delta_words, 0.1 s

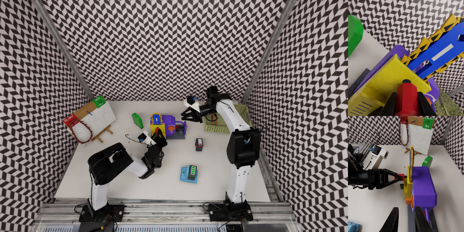R 49 638 515, -91 41 -2, -2 0 100, 23. L -95 744 485, -2 2 100, 70 -72 2, 26. Camera 878, 0 78 63, 100 0 0

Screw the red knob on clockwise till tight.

R right 0 open 1 L left 5 up 2 away 1 tipaway 0 close 11
